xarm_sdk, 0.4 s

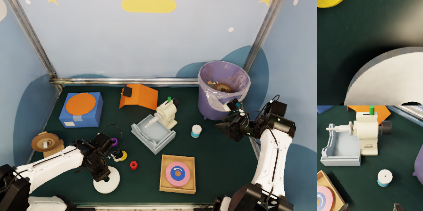R 286 -311 276, 58 58 -57, 70 -71 0, 42. L 174 195 36, 4 -6 -100, -81 -59 0, 48. Camera -133 -43 882, 64 -2 -76, 0 -100 2
right.set_servo_cartesian([286.2, -311.4, 275.5, -179.7, -55.2, 44.4])
right.set_gripper_position(385)
left.set_servo_cartesian([174.2, 195.2, 35.9, 180.0, -4.4, -54.1])
left.set_gripper_position(441)

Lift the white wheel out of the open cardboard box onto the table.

right.set_servo_cartesian([286.1, -311.2, 275.8, -179.8, -55.2, 44.4])
right.set_gripper_position(378)
left.set_servo_cartesian([177.4, 195.9, 20.7, 179.7, -3.6, -54.0])
left.set_gripper_position(53)
